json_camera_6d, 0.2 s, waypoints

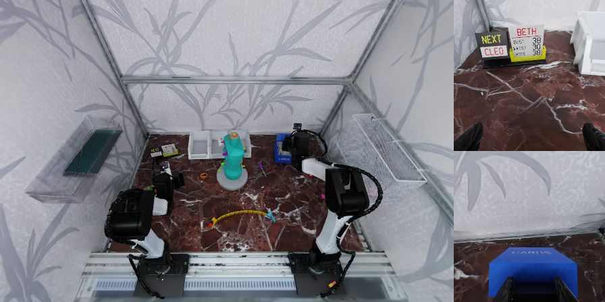R 335 -68 981, 9 -50 86, 100 8 -6, 36. L -291 119 941, -19 -44 88, 98 -14 14, 89. Camera 887, 1 -63 -77
{"right": {"position": [0.335, -0.068, 0.981], "rotation": [0.040, -0.864, -0.501, 0.995, 0.080, -0.059], "gripper": 0.036}, "left": {"position": [-0.291, 0.119, 0.941], "rotation": [-0.058, -0.889, -0.454, 0.981, -0.136, 0.140], "gripper": 0.089}}

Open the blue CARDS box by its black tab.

{"right": {"position": [0.340, -0.109, 0.989], "rotation": [0.046, -0.894, -0.446, 0.995, 0.080, -0.058], "gripper": 0.035}, "left": {"position": [-0.291, 0.119, 0.941], "rotation": [-0.058, -0.889, -0.454, 0.981, -0.136, 0.140], "gripper": 0.089}}
